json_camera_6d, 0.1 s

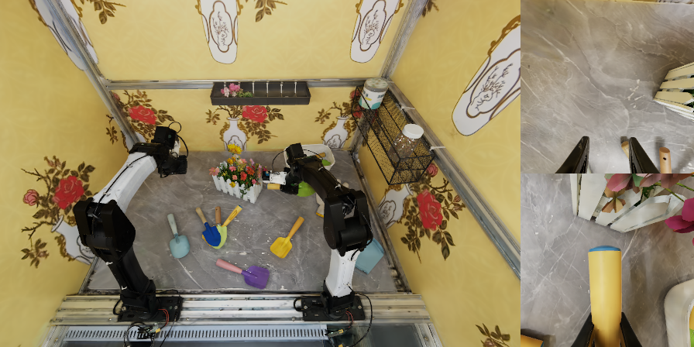R 96 57 927, -28 36 89, 12 -91 40, 21. L -326 -17 895, -1 20 98, 100 -6 2, 35. Camera 862, -2 -64 -77
{"right": {"position": [0.096, 0.057, 0.927], "rotation": [-0.952, -0.223, -0.211, 0.123, -0.907, 0.403], "gripper": 0.021}, "left": {"position": [-0.326, -0.017, 0.895], "rotation": [-0.061, -0.979, 0.196, 0.998, -0.058, 0.023], "gripper": 0.035}}

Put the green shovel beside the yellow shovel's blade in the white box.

{"right": {"position": [0.132, -0.009, 0.972], "rotation": [-0.937, -0.165, -0.308, 0.094, -0.968, 0.233], "gripper": 0.000}, "left": {"position": [-0.326, -0.017, 0.895], "rotation": [-0.061, -0.979, 0.196, 0.998, -0.058, 0.023], "gripper": 0.036}}
